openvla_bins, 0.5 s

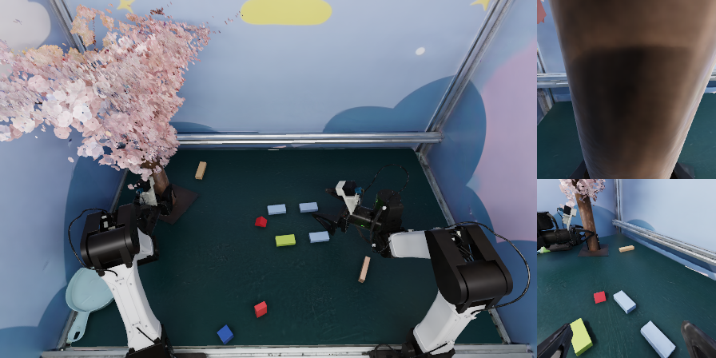R 161 72 889, -85 -29 43, 51 -65 57, 95. L -350 24 990, 11 -77 63, 99 9 -7, 51. Camera 876, 0 -63 -77

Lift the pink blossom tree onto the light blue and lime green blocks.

83 127 131 130 110 115 254 151 139 119 129 147 149 26
